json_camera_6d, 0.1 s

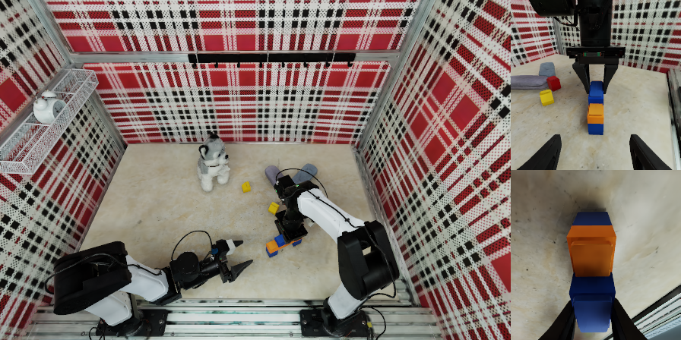R 102 228 853, -13 69 71, 42 69 -59, 31. L -36 257 779, 89 -27 38, 45 69 -56, 66. Camera 887, -1 -63 -78
{"right": {"position": [0.102, 0.228, 0.853], "rotation": [0.897, -0.226, 0.379, 0.422, 0.689, -0.588], "gripper": 0.031}, "left": {"position": [-0.036, 0.257, 0.779], "rotation": [0.109, -0.667, -0.737, 0.452, 0.693, -0.561], "gripper": 0.066}}

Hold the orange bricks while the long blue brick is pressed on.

{"right": {"position": [0.107, 0.246, 0.858], "rotation": [0.904, -0.251, 0.347, 0.423, 0.646, -0.635], "gripper": 0.000}, "left": {"position": [-0.036, 0.257, 0.779], "rotation": [0.110, -0.667, -0.737, 0.452, 0.693, -0.561], "gripper": 0.066}}
